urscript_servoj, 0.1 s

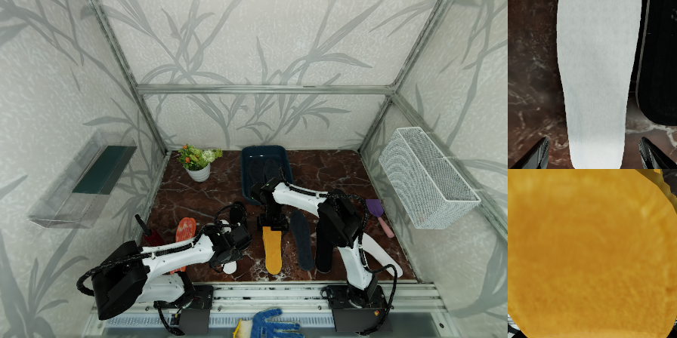R joints 47 124 95 -74 -15 45, 213 -16 52, -34 1 -94, 0 -100 -1, 76. L joints -54 72 34 -47 -12 -71, 136 166 42, 21 5 -98, 28 -96 1, 76. Camera -119 57 878, 64 0 -77, 0 -100 0
servoj([0.8175, 2.1613, 1.6564, -1.2969, -0.2599, 0.7828]) # right
rq_move(47) # right
servoj([-0.9416, 1.2513, 0.5948, -0.8168, -0.2179, -1.2330]) # left
rq_move(49) # left

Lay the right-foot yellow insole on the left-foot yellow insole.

servoj([0.8175, 2.1595, 1.6544, -1.2961, -0.2599, 0.7828]) # right
rq_move(85) # right
servoj([-0.9416, 1.2513, 0.5948, -0.8168, -0.2204, -1.2330]) # left
rq_move(46) # left
